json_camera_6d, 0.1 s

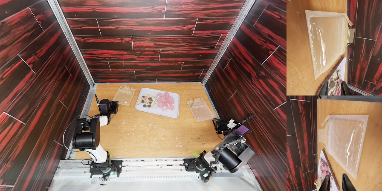R 524 181 862, -10 -42 90, 14 89 43, 16. L -215 63 966, 23 -37 90, 11 -91 -41, 15. Camera 885, 0 -62 -78
{"right": {"position": [0.524, 0.181, 0.862], "rotation": [0.986, -0.165, 0.028, 0.137, 0.893, 0.428], "gripper": 0.016}, "left": {"position": [-0.215, 0.063, 0.966], "rotation": [-0.966, -0.194, 0.172, 0.109, -0.907, -0.407], "gripper": 0.015}}

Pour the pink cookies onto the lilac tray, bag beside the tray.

{"right": {"position": [0.508, 0.192, 0.863], "rotation": [0.984, -0.132, 0.123, 0.071, 0.911, 0.406], "gripper": 0.016}, "left": {"position": [-0.215, 0.063, 0.966], "rotation": [-0.966, -0.194, 0.171, 0.109, -0.906, -0.409], "gripper": 0.016}}
